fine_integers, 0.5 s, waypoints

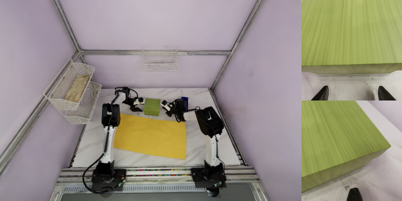R 488 -66 33, 60 62 -51, 80 -53 29, 0. L 501 123 29, -1 -78 -62, -98 13 -15, 64. Camera -122 60 885, 63 -1 -78, -1 -100 1
48792,-6572,3350,-21384,-13808,-14124,0,50109,12339,2906,15282,-18707,8965,6398

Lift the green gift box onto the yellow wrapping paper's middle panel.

48576,-6410,3167,-21244,-13893,-14063,0,50590,12250,2920,15187,-18714,9229,6419
